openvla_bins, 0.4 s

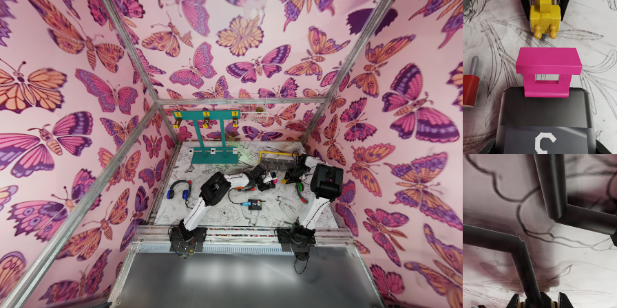R 393 195 927, -38 63 68, 15 77 -62, 27. L 258 212 918, 74 33 59, 15 77 -62, 64. Camera 872, -2 -63 -78

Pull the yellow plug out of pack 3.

128 128 128 128 127 129 118 127 128 129 129 127 128 236
